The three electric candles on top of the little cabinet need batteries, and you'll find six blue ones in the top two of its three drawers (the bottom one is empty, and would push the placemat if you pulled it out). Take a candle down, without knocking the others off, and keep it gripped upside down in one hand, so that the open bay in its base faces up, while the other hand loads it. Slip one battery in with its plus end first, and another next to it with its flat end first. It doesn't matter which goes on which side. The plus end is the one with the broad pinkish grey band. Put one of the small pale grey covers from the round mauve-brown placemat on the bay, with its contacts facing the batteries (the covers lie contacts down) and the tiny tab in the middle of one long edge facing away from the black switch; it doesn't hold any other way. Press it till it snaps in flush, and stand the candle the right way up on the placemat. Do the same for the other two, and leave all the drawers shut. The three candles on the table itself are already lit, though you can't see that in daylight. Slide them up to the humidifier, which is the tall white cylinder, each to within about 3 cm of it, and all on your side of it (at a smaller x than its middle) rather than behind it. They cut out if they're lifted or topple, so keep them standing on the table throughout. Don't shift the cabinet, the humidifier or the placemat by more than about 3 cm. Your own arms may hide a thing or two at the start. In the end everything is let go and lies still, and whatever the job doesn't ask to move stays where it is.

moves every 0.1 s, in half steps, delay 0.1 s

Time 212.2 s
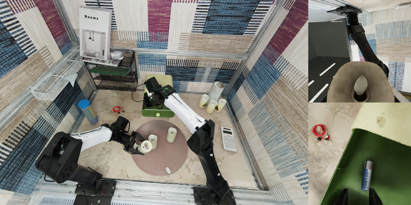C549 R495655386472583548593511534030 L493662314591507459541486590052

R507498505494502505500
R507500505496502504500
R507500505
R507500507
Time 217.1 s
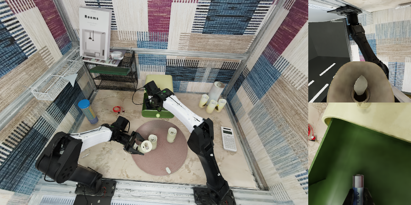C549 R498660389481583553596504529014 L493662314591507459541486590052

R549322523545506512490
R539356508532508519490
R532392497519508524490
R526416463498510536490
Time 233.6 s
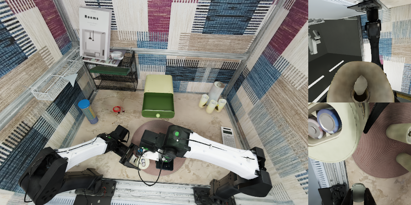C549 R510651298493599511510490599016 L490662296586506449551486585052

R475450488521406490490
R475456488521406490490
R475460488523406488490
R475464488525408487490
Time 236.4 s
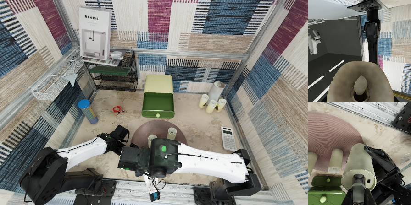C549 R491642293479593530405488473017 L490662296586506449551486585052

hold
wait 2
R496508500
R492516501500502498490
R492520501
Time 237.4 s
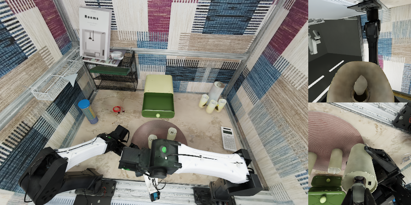C549 R491643293479593531405487473017 L490662296586506449551486585052

R496506500
R496506500
R496506500
R496506500
R498506500
R498506500
R498506500
R498506500
R498506500
R500504500
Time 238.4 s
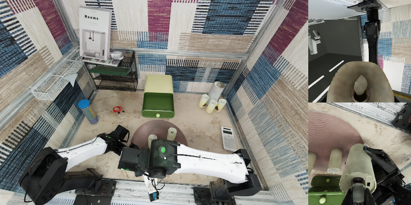C549 R490644293479593531405487473017 L490662296586506449551486585052

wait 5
R500502502
R500504504500500498490
R500504504
hold
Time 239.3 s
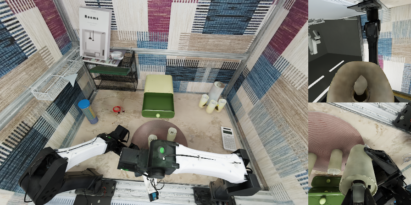C549 R490645294480593531404488473017 L490662296586506449551486585052

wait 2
R500502502500500498514
R500502502500500498509
R500502500500500498507
R500498500
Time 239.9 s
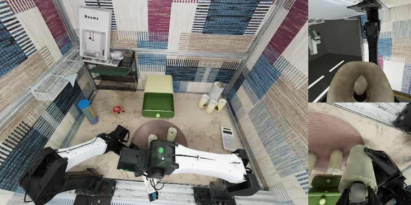C549 R490645294480593531404488473026 L490662296586506449551486585052

R500496500
R502494500
R502494500
R502494500
R500494500
R502488498500498504500
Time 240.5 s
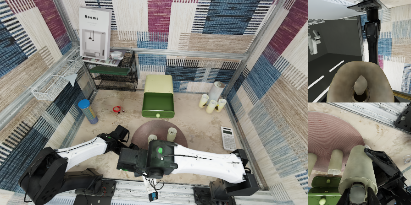C549 R490645294481593531404489473025 L490662296586506449551486585052

R503482494501498506500
R505480493501498508500
R507476493501498508500
R508476495501498508500
R506478495501498508500
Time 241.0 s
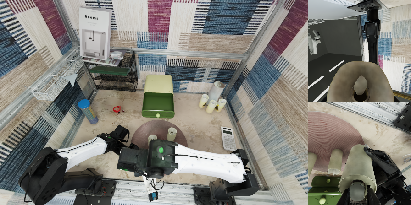C549 R490644294480593531404488473025 L490662296586506449551486585052

R506478495501498508500
R506480495501498508500
R506480495501498508500
R506480495501498508500
R504484496501498506500
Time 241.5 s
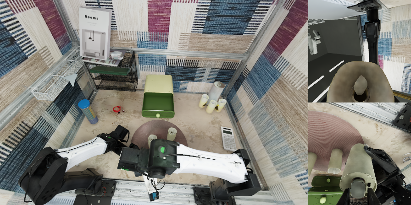C549 R491643294479593531404487473025 L490662296586506449551486585052

R502492496
R498502496
R496504496
R496504498
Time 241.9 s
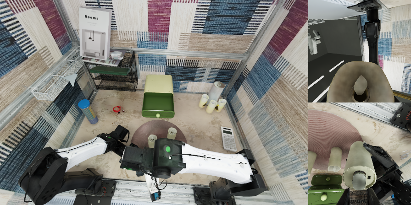C549 R491641293476592531405485473025 L490662296586506449551486585052

R496504498
R498504498
R496504498
R498504500
R498504500
R498504500
R498504500
R498504500500500500475
R498504500498500500475
R496512500498500496492
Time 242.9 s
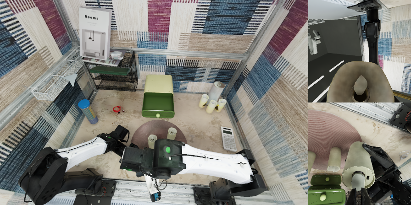C549 R491641293476592531405484472004 L490662296586506449551486585052

R496520500497502494500
R494530505499502490500
R495534509499504488500
R495538511499504488500
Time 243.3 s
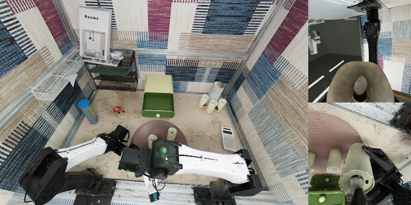C549 R490643293477592531405486472000 L490662296586506449551486585052

R497538512497506488500
R499534512497506488500
R497534510497504488500
R499528510497504490500 L500496498
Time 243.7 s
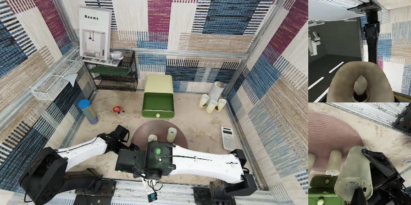C549 R489646293481593531404490472000 L490663296586508450551486585052

R499522510499504494500 L500492498497502494490
R499522510499504494500 L500492498497502494490
R499522510499504494500 L500492496495502494490
R499522510497504494500 L500492496496502496490
R499522510497504494500 L498492496496502496490
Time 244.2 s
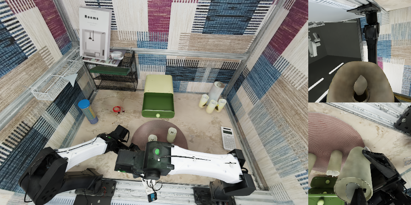C549 R489647293482593531404491472000 L490663296586509450551486585052

R502508504498502498500 L498492496496504496490
R504496500500502502500 L498492496497504494490
R508478495501500508500 L500488498499502494490
R511460489501498514500 L500486498499502494490
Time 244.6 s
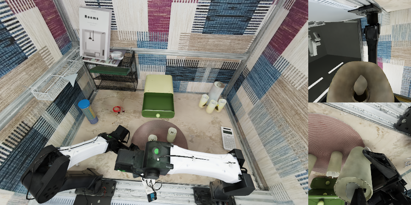C549 R489647293482594530404491473000 L490664296586509449552488585052

R513458489501498514500 L500486498499502494490
R515458492501498514500 L500490498
R515464492501498510500
R515470492501498508500
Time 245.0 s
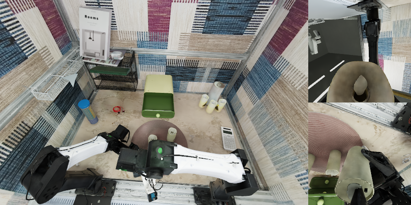C549 R489645293479593530405487473000 L490661296585506448552485584052

R513474493501498506500 L500508500
R513474493501498506500 L500508500
R513474493501498506500 L500508500
R513474493501498506500 L500508500
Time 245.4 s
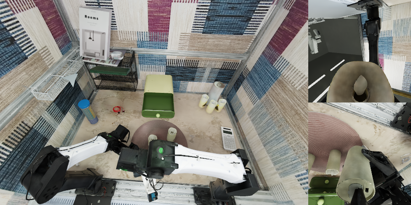C549 R489645293479593530405487473000 L490661296585505448552485584052

R513476493501498506500 L500508502
R511482493 L500510502
R508492495 L500510502
L502508502
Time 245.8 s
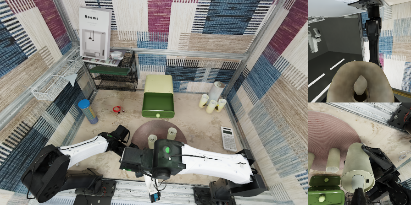C549 R491641292475592530405484472000 L490661296585504448552486584052

R500506500 L502506502
R498504500 L502506504
R498504500 L500508502
R498504500 L500508500
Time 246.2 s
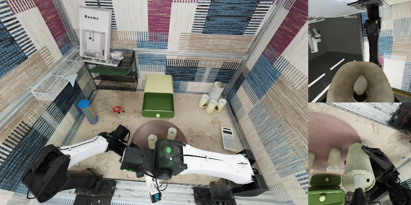C549 R491641292475592530405484472000 L490661296585504448552486584052

R498504500 L500508500
R498504500 L500508500
R498504500 L500508500
R498504500 L500508500
R498504500 L500508500
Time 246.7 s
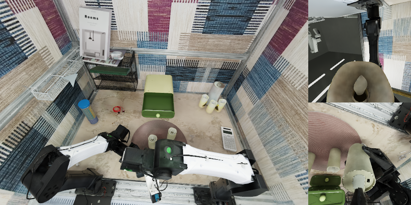C549 R491641292475592530405484472000 L490661296585505448552486584052

R498504500 L500506500
R498504500 L500504500
R498504500
hold
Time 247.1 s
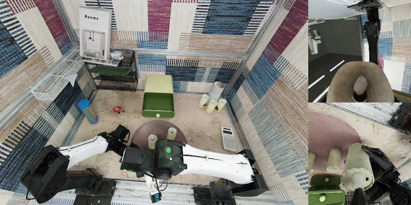C549 R491641292475592530405484472000 L490662296585506448552486584052

hold
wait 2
R506488497500504500500 L498502498515500490490
R511474493500508500500 L498500500530502481490
R504460498501520510500 L500500504551504471490
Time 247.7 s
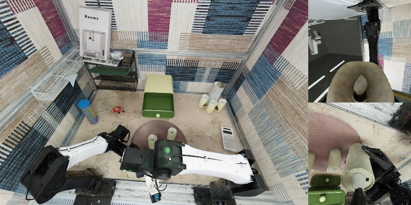C549 R491641292476592530405485472000 L490662296585506448552484584052

R496448504502530522500 L503498508568504461490
R500460524503548532540 L506496516586504455490
R506472538502562536540 L506492520597504448490
R509478549502574544532 L509490525609504445490
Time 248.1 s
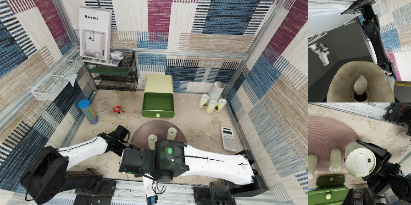C549 R490638292474591533404478485027 L490663296585508449549452573052

R512472559501582554508 L509488529617506442490
R513470567502586560500 L511488533621506442490
R511468573502588564500 L512488537623506441490
R510470575503588566500 L512494539623506443490
